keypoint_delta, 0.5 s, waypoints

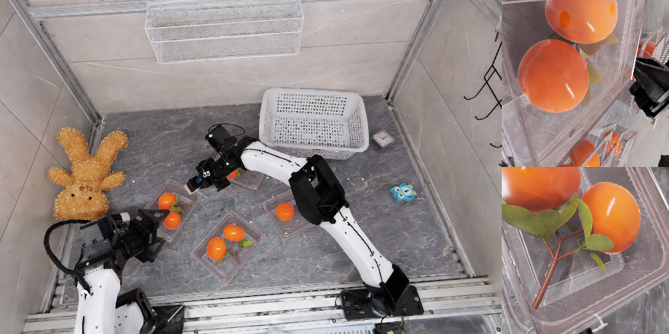R -182 836 478, -72 67 -20, -57 -39 72, 0. L -257 789 329, 48 57 67, 25 -82 52, 88. Camera 889, -2 83 55, 100 2 0

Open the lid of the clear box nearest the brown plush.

R498502491503501496503502497 L490491517470508516532497476
